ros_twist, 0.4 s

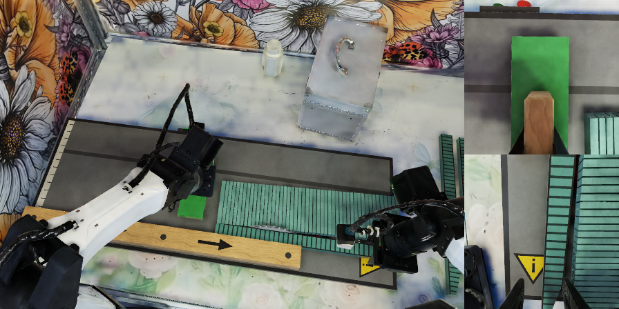R 147 -224 105, 0 24 -97, 100 -7 -2, 37. L 306 142 89, 42 -5 -91, -11 -99 0, 20. Camera -37 37 896, 45 3 -89, 3 -100 -2

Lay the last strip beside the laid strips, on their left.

right_twist: {linear: {x: 0.018, y: 0.137, z: 0.005}, angular: {x: 0.01, y: -0.01, z: 0.02}}
right_gripper: {position: 0.037}
left_twist: {linear: {x: 0.000, y: 0.000, z: 0.000}, angular: {x: 0.00, y: 0.00, z: 0.00}}
left_gripper: {position: 0.000}
